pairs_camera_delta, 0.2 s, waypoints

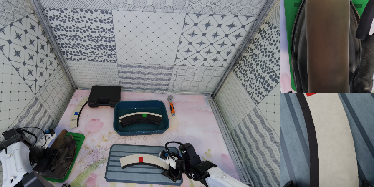R 139 393 735, -59 37 72, 41 -63 66, 78. L -447 311 671, 1 51 86, 100 8 -5, 74. Camera 820, 2 -69 -72

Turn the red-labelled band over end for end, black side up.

R: position x=-4 y=-3 z=+10 rotation rx=+1.6 ry=+0.4 rz=+1.1 grip=-1 | L: position x=+1 y=+0 z=+1 rotation rx=+0.3 ry=+0.2 rz=+0.1 grip=+1
